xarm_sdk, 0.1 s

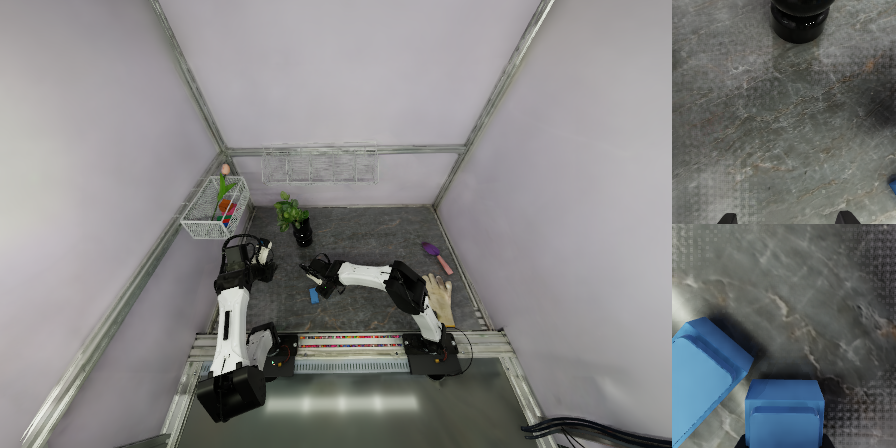R 216 104 26, 14 21 -97, 82 -57 -1, 31. L 249 317 194, 61 -17 -77, -26 -97 1, 48. Camera -117 55 900, 63 0 -78, -1 -100 0
right.set_servo_cartesian([216.4, 104.3, 26.1, -179.6, -14.3, 55.0])
right.set_gripper_position(281)
left.set_servo_cartesian([248.6, 316.7, 193.9, 179.1, -39.2, -14.3])
left.set_gripper_position(434)

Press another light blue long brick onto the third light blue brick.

right.set_servo_cartesian([214.6, 106.3, 21.3, -179.8, -13.9, 55.0])
right.set_gripper_position(154)
left.set_servo_cartesian([248.7, 316.7, 194.1, 179.0, -39.1, -14.2])
left.set_gripper_position(432)
